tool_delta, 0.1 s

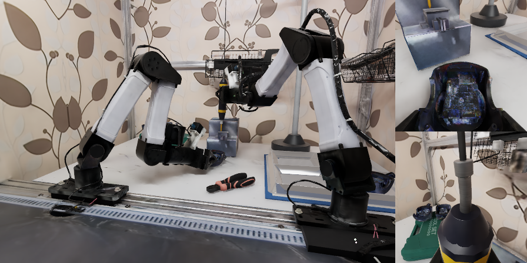R 98 27 999, -49 -3 87, 87 0 49, 31. L 28 250 840, 66 26 70, 73 1 -69, 76. Camera 287, 0 18 98, 100 0 0

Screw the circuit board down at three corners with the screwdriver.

R512480487501494501487 L500500500500500500489
